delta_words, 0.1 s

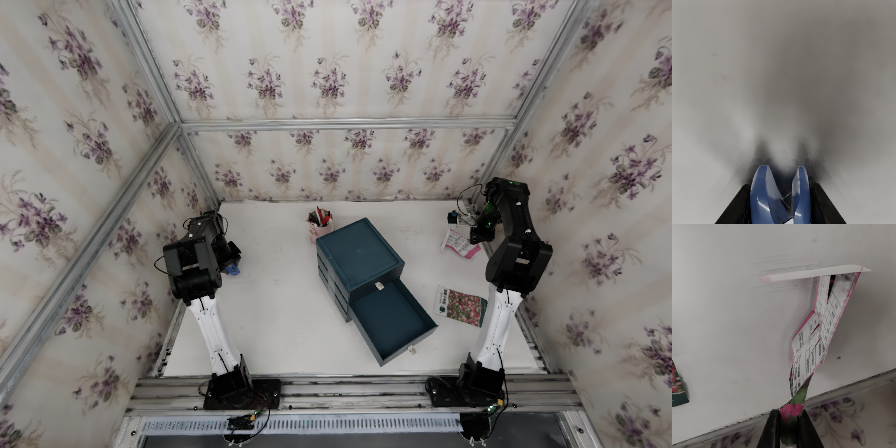R 476 772 579, -3 100 4, 38 -2 93, 8. L -390 876 533, 1 100 -1, 72 0 70, 32. Camera 889, 0 76 65, 100 0 0

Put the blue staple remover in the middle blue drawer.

R right 3 down 30 near 13 tipaway 2 ccw 2 close 8 L right 0 tipaway 0 close 18
